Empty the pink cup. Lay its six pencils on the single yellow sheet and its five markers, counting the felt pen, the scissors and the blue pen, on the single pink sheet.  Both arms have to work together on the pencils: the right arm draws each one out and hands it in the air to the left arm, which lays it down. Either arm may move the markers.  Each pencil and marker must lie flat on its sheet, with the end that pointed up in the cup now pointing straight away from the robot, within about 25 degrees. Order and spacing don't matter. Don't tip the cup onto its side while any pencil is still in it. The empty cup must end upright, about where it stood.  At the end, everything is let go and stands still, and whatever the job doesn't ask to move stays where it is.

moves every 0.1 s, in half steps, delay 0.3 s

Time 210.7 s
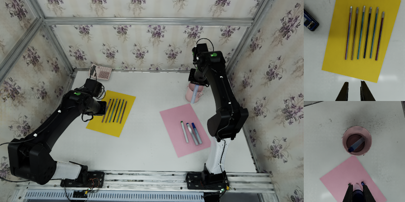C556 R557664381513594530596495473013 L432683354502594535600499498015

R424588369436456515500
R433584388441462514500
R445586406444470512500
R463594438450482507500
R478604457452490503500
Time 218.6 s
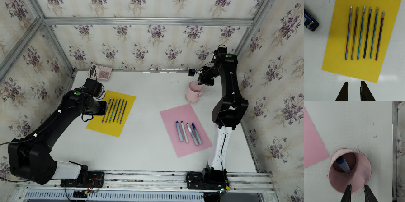C556 R567681402469591529505471596018 L432683354502594535600499498015

R499534476483494498500
R499534476482496499500
R500534480484498499500
R499528486487500500500
R500516493493500500500
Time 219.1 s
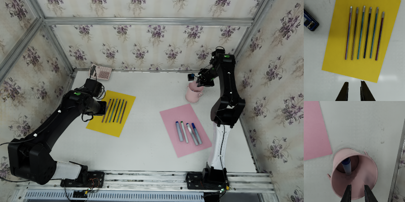C556 R566683400468592523490473596018 L432683354502594535600499498015

R499506496
R500504497
hold
R501496504
R501496504
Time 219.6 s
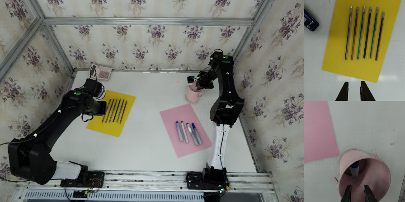C556 R566687398468593516489479597018 L432683354502594535600499498015

R501494504
R501496504
hold
hold
hold
hold
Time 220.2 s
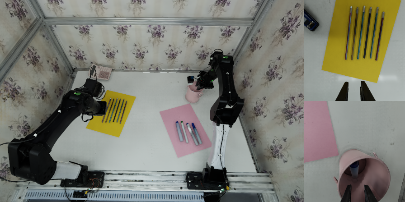C556 R566687398468593517489479597018 L432683354502594535600499498015

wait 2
R497516500500500497500
R494534499499498496500
R490542500
R486524511506498495500
R485506516512498496500
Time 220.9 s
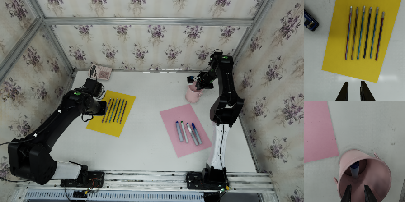C556 R566689398468594514489481598018 L432683354502594535600499498015

R486500515512500496500
R488496511512502496500
R492490509510502497500
R493480508510504497500
R495476506510502497500
